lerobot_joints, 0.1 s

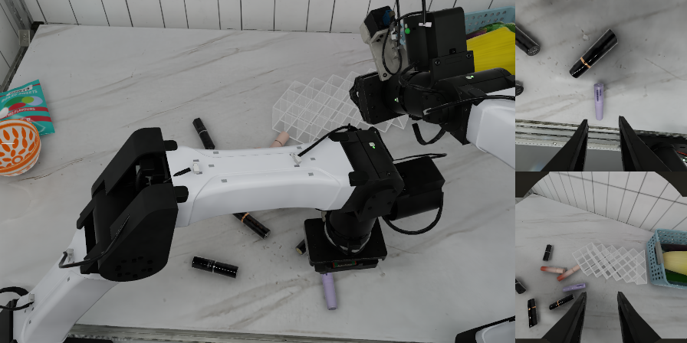R joints 19 81 62 -22 -4 -4, 386 -160 191, 68 32 -66, 42 -91 0, 45. L joints -70 131 116 -75 0 -79, 148 -119 68, -1 0 -100, 14 -99 0, 40. Camera -149 -21 728, 57 4 -82, 6 -100 -1
{"right_j1.pos": 19.0, "right_j2.pos": 81.0, "right_j3.pos": 61.8, "right_j4.pos": -21.6, "right_j5.pos": -4.5, "right_j6.pos": -3.9, "right_grip.pos": 46, "left_j1.pos": -70.1, "left_j2.pos": 131.2, "left_j3.pos": 116.2, "left_j4.pos": -75.2, "left_j5.pos": -0.1, "left_j6.pos": -79.0, "left_grip.pos": 41}

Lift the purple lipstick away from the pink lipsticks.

{"right_j1.pos": 19.0, "right_j2.pos": 81.0, "right_j3.pos": 61.8, "right_j4.pos": -21.6, "right_j5.pos": -4.5, "right_j6.pos": -3.9, "right_grip.pos": 46, "left_j1.pos": -70.0, "left_j2.pos": 129.9, "left_j3.pos": 108.3, "left_j4.pos": -68.8, "left_j5.pos": -0.4, "left_j6.pos": -78.9, "left_grip.pos": 41}
